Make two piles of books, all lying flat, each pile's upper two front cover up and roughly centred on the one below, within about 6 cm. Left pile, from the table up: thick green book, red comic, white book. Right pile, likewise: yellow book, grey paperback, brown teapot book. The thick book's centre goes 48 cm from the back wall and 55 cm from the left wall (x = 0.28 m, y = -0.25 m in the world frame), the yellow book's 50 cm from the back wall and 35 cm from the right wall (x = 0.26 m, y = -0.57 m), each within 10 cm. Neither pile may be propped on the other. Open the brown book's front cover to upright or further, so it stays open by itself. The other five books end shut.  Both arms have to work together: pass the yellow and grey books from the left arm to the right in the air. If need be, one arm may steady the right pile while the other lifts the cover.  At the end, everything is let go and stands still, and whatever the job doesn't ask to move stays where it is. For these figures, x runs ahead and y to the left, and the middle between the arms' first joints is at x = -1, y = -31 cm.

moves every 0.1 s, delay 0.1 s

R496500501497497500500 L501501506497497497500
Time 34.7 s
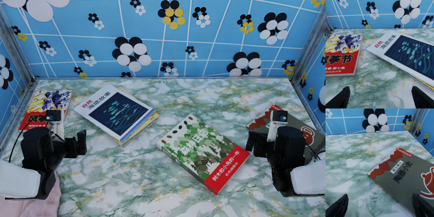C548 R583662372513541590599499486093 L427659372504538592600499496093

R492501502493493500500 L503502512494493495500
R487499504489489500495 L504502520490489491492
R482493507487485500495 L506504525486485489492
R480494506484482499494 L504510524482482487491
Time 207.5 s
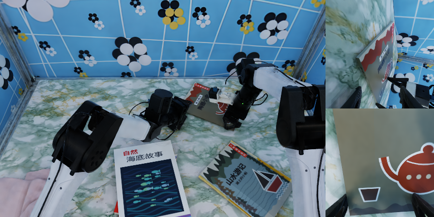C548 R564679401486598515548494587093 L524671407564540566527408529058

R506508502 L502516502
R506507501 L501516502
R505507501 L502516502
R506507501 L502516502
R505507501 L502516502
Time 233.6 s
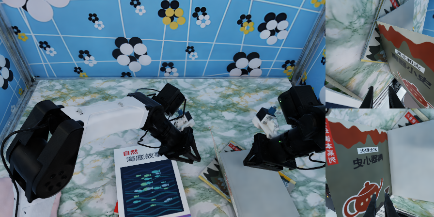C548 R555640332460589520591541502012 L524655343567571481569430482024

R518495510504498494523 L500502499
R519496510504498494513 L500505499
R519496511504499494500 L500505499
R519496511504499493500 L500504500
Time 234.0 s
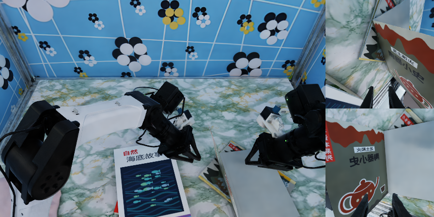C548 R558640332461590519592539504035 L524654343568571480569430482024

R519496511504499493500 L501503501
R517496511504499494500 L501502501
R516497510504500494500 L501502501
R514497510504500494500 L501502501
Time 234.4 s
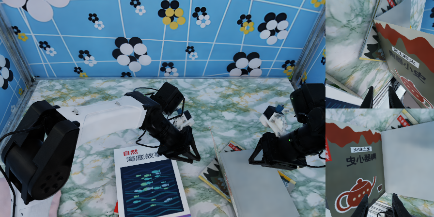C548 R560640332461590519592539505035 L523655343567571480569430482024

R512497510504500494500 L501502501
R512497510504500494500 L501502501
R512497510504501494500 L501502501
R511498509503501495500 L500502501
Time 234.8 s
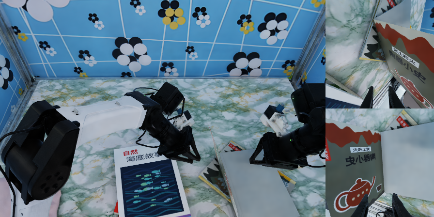C548 R561639333462590520593537506035 L523655343567571480569430482024

R509499507502501496500 L500502501
R505500505501500497500 L500502501
R502500503 L500502501
R500500502
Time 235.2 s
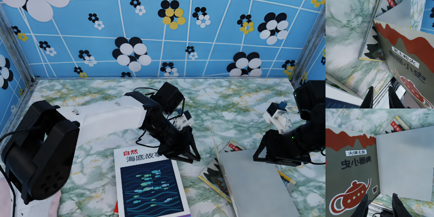C548 R563639334466592521594534506035 L523655343567571480569430482024

hold
hold
hold
hold
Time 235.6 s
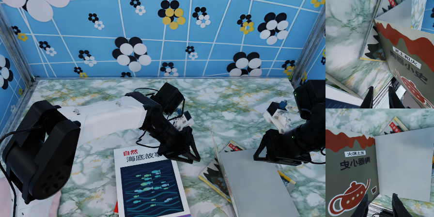C548 R563639334466592522594533506035 L523655343567571480569430482024

hold
hold
hold
hold
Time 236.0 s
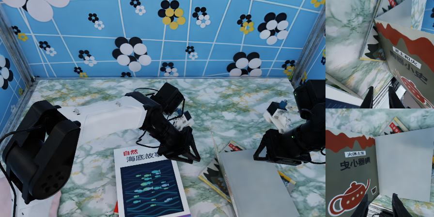C548 R563639334466592522594533506035 L523655343567571480569430482024

hold
hold
hold
hold
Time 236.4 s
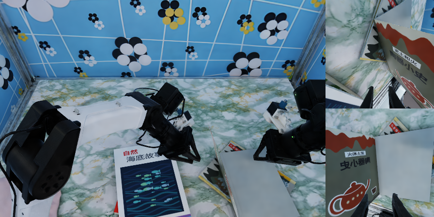C548 R563639334466592522594533506035 L524655343567571480569430482024

hold
hold
hold
hold
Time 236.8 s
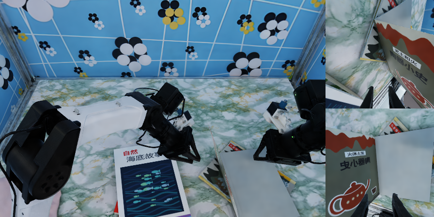C548 R563639335466592522594533506035 L524655343567571480569430482024

done
